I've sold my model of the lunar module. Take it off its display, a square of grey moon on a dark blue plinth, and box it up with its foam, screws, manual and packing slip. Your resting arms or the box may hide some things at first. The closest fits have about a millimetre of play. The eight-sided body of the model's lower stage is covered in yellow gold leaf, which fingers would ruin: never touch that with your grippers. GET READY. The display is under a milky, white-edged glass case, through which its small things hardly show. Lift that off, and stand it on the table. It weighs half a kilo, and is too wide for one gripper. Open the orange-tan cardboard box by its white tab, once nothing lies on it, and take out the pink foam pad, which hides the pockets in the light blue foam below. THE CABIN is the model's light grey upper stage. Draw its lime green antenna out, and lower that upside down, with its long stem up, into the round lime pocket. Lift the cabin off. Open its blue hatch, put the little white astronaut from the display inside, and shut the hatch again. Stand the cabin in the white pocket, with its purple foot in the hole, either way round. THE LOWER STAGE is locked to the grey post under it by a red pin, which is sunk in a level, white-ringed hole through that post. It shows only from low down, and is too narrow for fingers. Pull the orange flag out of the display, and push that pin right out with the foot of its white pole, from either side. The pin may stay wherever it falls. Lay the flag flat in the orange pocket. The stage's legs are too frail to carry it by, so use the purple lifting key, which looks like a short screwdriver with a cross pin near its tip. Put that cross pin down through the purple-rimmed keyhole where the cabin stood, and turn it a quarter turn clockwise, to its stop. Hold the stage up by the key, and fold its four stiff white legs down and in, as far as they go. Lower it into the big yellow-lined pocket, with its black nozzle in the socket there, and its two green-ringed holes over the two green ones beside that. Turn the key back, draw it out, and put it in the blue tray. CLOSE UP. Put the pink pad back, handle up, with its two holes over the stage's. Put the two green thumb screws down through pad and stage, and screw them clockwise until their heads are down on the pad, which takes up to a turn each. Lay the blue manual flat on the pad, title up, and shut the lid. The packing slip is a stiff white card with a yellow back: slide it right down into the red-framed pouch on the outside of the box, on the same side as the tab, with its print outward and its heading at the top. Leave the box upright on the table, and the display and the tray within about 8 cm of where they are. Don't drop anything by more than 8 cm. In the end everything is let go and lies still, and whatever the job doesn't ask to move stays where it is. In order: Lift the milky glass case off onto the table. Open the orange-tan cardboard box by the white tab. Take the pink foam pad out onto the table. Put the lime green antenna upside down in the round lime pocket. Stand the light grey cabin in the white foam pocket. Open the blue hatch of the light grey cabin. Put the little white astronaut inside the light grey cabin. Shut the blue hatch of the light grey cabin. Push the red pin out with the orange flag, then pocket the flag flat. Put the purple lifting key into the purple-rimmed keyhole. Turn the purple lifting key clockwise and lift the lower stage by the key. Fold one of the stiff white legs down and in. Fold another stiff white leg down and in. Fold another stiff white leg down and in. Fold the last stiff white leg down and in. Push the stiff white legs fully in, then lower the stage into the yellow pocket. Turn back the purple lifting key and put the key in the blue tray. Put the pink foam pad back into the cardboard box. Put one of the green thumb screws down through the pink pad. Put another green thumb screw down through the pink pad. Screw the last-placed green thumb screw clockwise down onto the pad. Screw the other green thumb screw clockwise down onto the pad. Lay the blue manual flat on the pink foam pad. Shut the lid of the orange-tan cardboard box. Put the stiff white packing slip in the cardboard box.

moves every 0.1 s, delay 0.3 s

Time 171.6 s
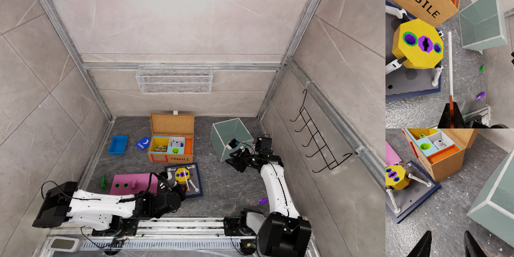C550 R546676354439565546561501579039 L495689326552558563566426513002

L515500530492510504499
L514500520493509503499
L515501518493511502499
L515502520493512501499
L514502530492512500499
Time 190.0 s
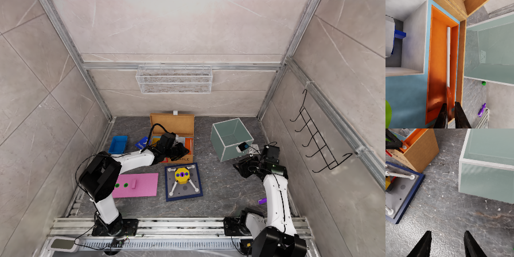C550 R558681348459573554587513548039 L496697377567563539566425506009

R539528474482543501500 L461470485518520508531
R539528473483543501500 L454467482522526511531
R539528472484543501500 L446468478526530513516
R539527472484544500500 L442472474527532515500
R538526472485544499500 L440476470528532515500
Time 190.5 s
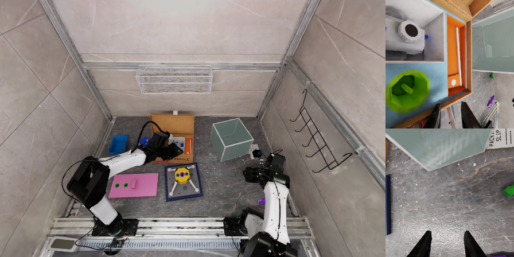C550 R572690341484584552598521497039 L484693374565567537573432495031

R538526471486544499500 L441476468529532515500
R539526470487544498500 L443476467530531514500
R539525471488544497500 L446475467531530514500
R536521474490540495500 L454476469530527513500
R534519476492538494500 L461478470528525512500
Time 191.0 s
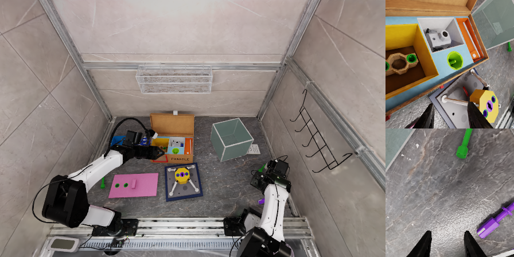C550 R585700332506592538582517445039 L458687368562570536578453458039

R530515479493532493500 L471481473525521511500
R527512481495528493500 L476482475523518509500
R523509484495524493500 L483484478520516508500
R520509484495521494500 L486484481518514506500
R515506488496515495500 L495486486514511504500
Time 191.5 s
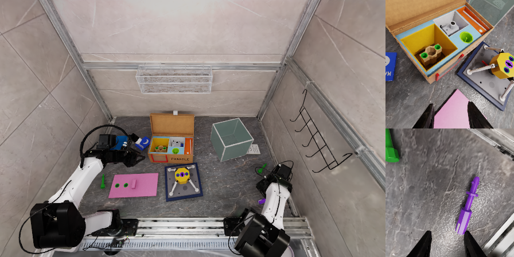C550 R596708324520596520549507413039 L437681359557570542572482433039

R511504491497510496500 L502487490511509501500
R508503493498506496500 L507488494509507499500
R506503494498504496500 L507488496508505498500
R505503494497503497500 L506488497507504498500
R505502494497503497500 L506488497507503498500
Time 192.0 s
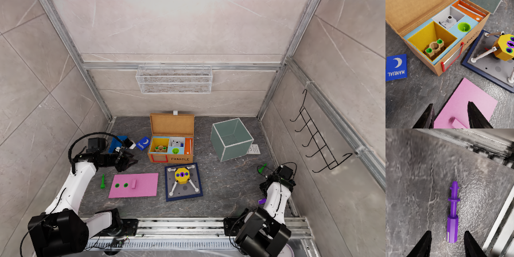C550 R601710321526596513533504406039 L430680354556570544566495425039

R505501496498502497500 L505489498506502498500
R503501497 L503493499504501499500
R501501498 L501497501
L500499502
hold
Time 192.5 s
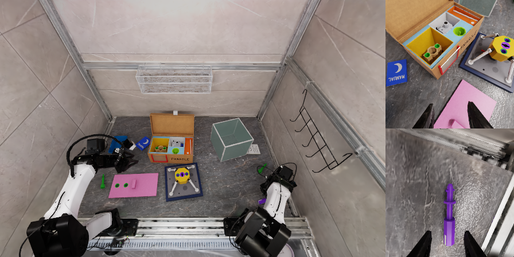C550 R602710320529595511530502405039 L432678353558567546563498422039

hold
hold
hold
hold
R501508501
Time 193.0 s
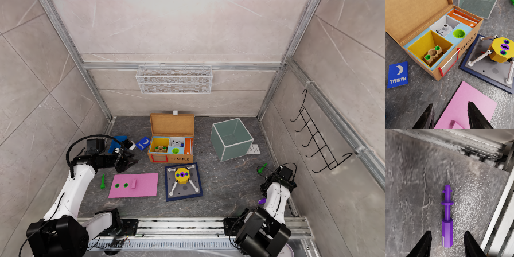C550 R602710319530595510530500404039 L432677353559566547563499422039

R503517502
R504522503500500501495
R506520504501500500495
R507511507
R507508508503499498500
R506507507
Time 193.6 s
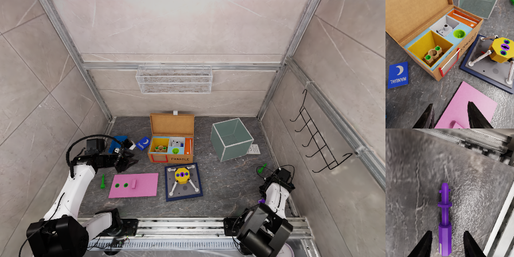C550 R602716318528596508529499404037 L432677353559566547563499422039

R505509505
R505509504501498500495
R505508504501498500495
R504508504
R503507504
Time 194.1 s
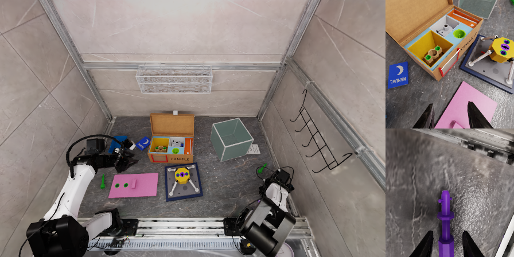C550 R604720319529595509528500404034 L432677353559566547563499422039

R502504504
R501502504
R500501503
R499501503
R498501502
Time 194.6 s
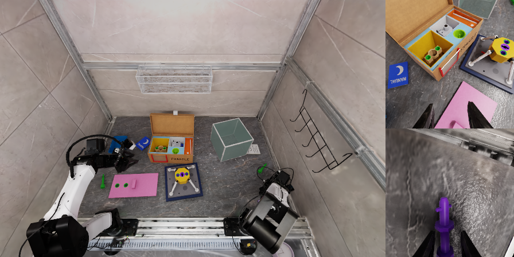C550 R605723320530595509528500404031 L432677353559566547563499422039

R498501502
R498501502
R499501501
hold
hold
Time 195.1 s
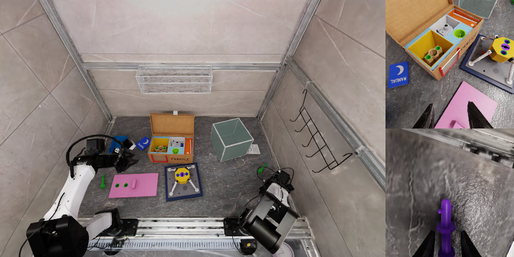C550 R605723320530595509529500404031 L432677353558566547563500422039

hold
hold
R500500500500500500469
R500500500500500500469
R500500500500500500489
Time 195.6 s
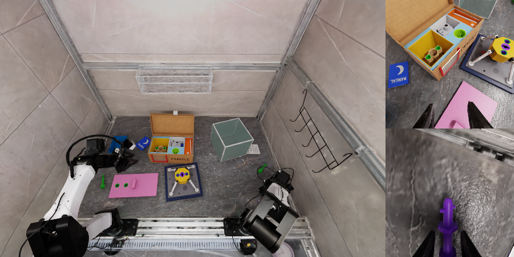C550 R605723320529595510530501405031 L432677353558566547563500422039

R500500500500501500492
R500500500500501500492
R500500500500500500492
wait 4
R500488500 L512495499502502498500
R500476500 L524490497504504496500
R493473503500500503492 L536485496506506493500
R487473508500499505492 L540481495507506492500
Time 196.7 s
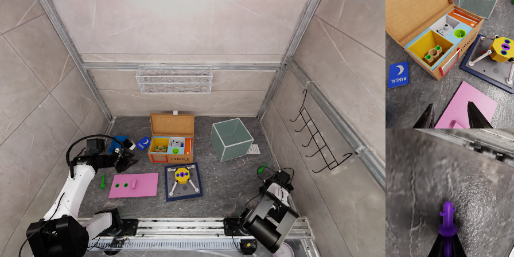C550 R605723321529595510530501405009 L432677353558566547563499422039

R481482507499499508492 L535482498507504492500
R469487508498498512492 L535480499507504491500
R463487509498499515492 L536479500507504490500
R460487511498499516492 L537479500507505490500
R457486510497500517492 L532480501507504491500
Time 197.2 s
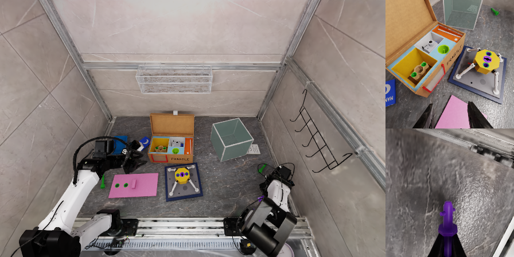C550 R602716323525596510532502405009 L446672350567560544555500416039

R454486509496501518492 L527481502507502492500
R452484508495501518492 L525481502507502492500
R463486505496502515492 L519484503506501493500
R463486504495502515492 L516485503506500494500
R460485505495502515492 L515486503506500494500
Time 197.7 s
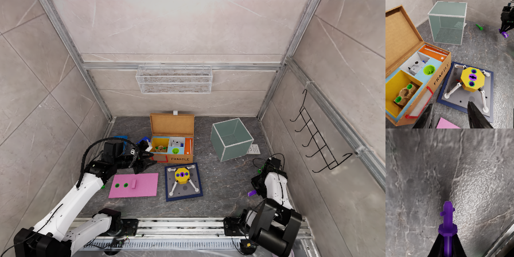C550 R587712328507599509537506407009 L459667348576550540547499412039

R453483508494501516492 L517486501506501494500
R462485506495502513492 L513488502505501495500
R463485505495503513492 L512488502505500495500
R461484505494502514492 L511488502505500496500
R455482508494501515492 L513489501505501496500
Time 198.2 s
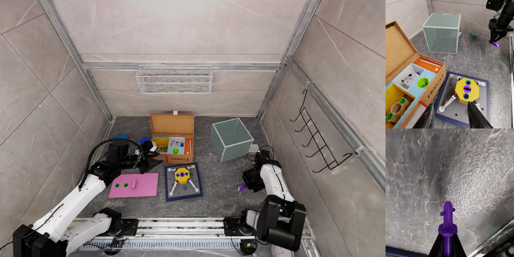C550 R572707333490599504539508408009 L466664347581544539544499410039

R463484506494502513492 L510490502504500496500
R463485505494502513492 L506492503504499497500
R460484504493502513492 L503495504503499498500
R454482507492501514492 L502496504503499498500
R463484505494502512492 L502497503503499498500
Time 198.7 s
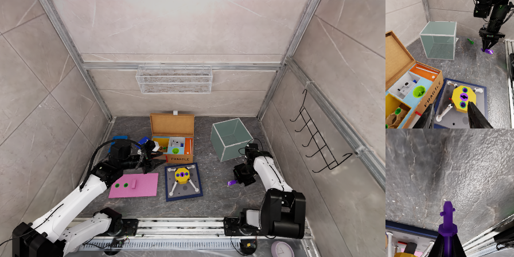C550 R559704337476597500539509408009 L470661346583540539542500409039

R463484504493502512492 L501497503
R461483504492502512492 L501497502
R454481506492501513492 L501496502
R463483504493501511492 L501497501
R463483503492502511492
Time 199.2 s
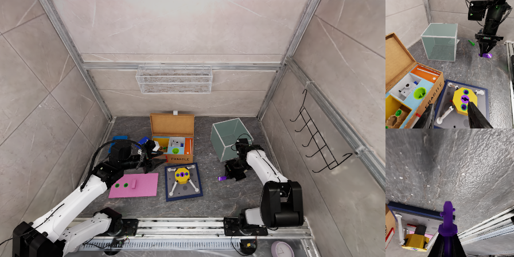C550 R545700340463593494539509408009 L471661347583539540543500410039

R460482505492502511492
R454480507491501512492
R463482504492501510492
R463481505492502510492
R461481505492502511492
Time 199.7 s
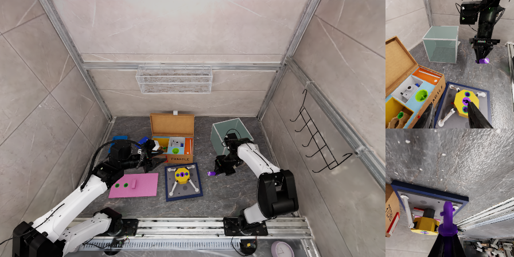C550 R530696344453587487539508408009 L471660347583537541543502410039

R455479507491501512492
R463482505493501510492
R463481506493502510492
R460479506492501511492
R454477509492501512492
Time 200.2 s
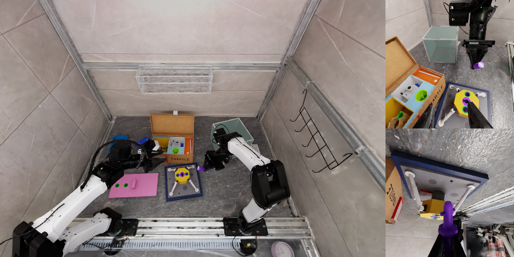C550 R515691347444580481539506408009 L471660347583537541543502410039

R463481506493500510492
R464481505492500511492
R463480504492500511492
R461480505492500511492
R464481503492499510492
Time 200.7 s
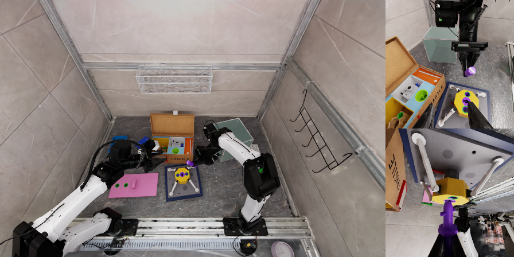C550 R502687351436573476539504408009 L471660347583537541543502410039

R469482502493500509492
R474484501493500508492
R479486499494500507492
R482487499495499507492
R484488499495499506492
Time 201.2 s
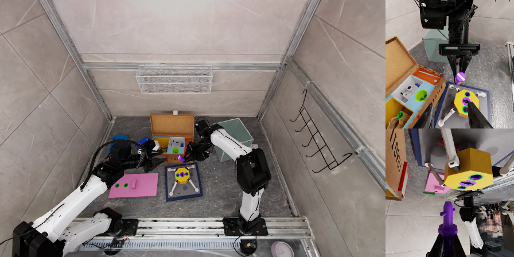C550 R490683354430565472539502408009 L471660347583537541543502410039

R485489499496499506492
R485489499496499505492
R485489498496498505492
R485489499496498505492
R488490498496499505492
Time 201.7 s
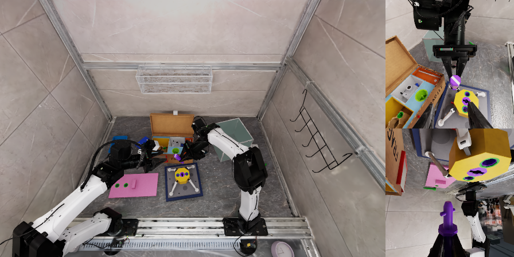C550 R485681354427561469539500408009 L471660347583537541543501410039

R491492496496499504492
R493492496497499503492
R494493496497499503492
R494493496497499503492
R495493496498499503492
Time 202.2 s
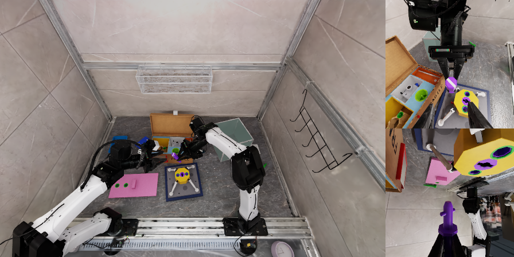C550 R483680355426559468539500408009 L471660347583537541543501410039

R495494497498499502492
R497496498
R498497499
hold
hold
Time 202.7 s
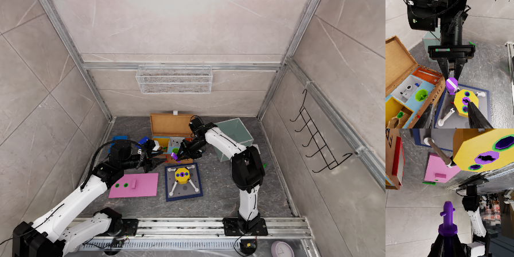C550 R481679354425557467540500408009 L471660347583537541543501410039

hold
L505504502500501500500
L510507505
L513510507
L514509511500500500500
L513505512
L512502512
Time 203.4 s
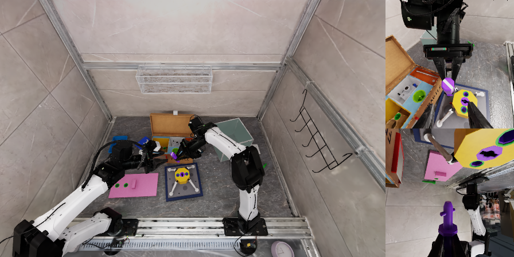C550 R481678354424556467540500408009 L473661347584538539542501409039

L511499511502499498500
L510498511502499498500
L508498510502499498500
L508498510502498499500
L509497509502498499500
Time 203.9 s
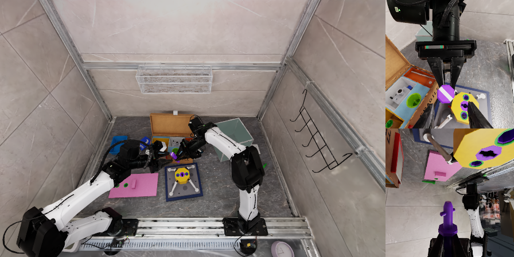C550 R481678354424556466540499408009 L478665349584539537541500409039

L509498509
L507496509502499498500
L504494509503498498500
L503493508503499498500
L502494507502499498500
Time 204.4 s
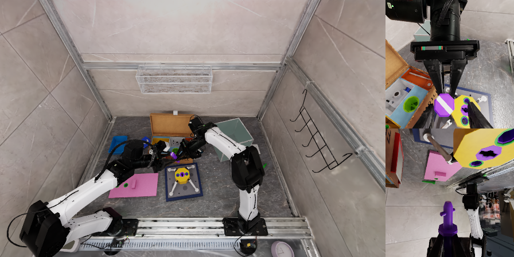C550 R481678354424556466540499408009 L480667350584540537541500409039

L502495506
L502495506
L501495505
L501495504
L500494503
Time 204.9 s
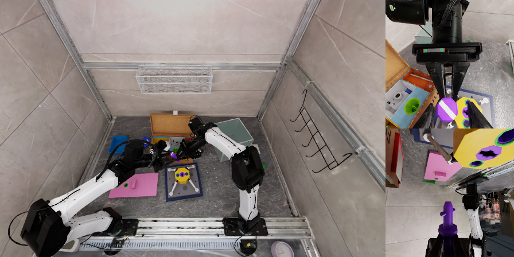C550 R481678354424556466540499408009 L481667351584539538541500409039

L500495502
L500496501
L501497500
hold
hold
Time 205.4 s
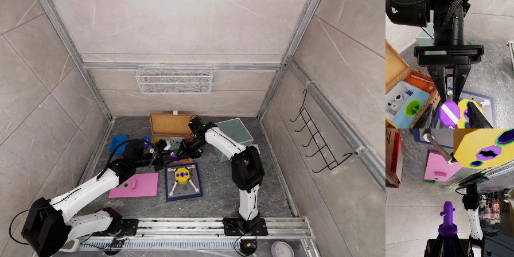C550 R481678354424556466540499408009 L481666352584538539541501409039

hold
hold
hold
L499501500500500501460
L499501500500500501460
L500501500500500500482
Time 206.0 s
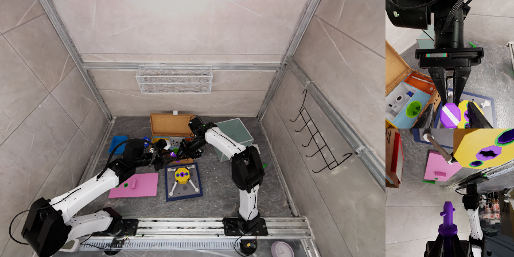C550 R481678354424556466540499408009 L481665352584537539542501409039

L500501499500500500483
L500501500500500500483
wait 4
R500500501500500500522
R500500501500500500522
R500500501500500500517
R501501500
hold
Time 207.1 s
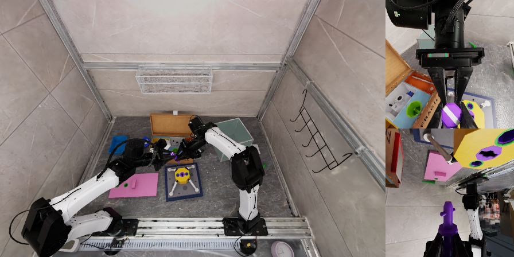C550 R481678354424556467540500408021 L481665352584537539542501409018

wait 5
R510494503
R518488507
R525483509501500500500
R528481510503499499500
R528488500508497495500
R526495492513496490500
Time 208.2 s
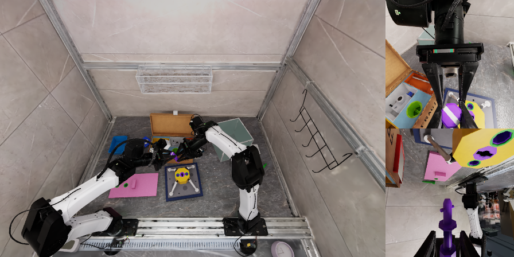C550 R483676356425556467540499408029 L481665352584537539542501409018

R526500483520494484521
R528497478527493480521
R524495472531490477511
R519498470533488474500
R512503469533487473500 L501501498497496502490
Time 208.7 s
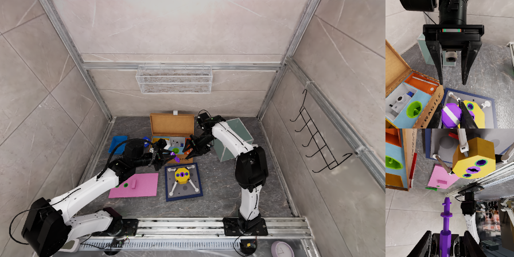C550 R493674357431568473541506409044 L481665352584537539542501409018

R509506470533486472500 L503502497495492504490
R506505471534486473500 L505504495491485507490
R503501474536486474500 L505502494489479508490
R503499477537487476500 L505498495489474509490
R503497480538488478500 L504494498490471509490
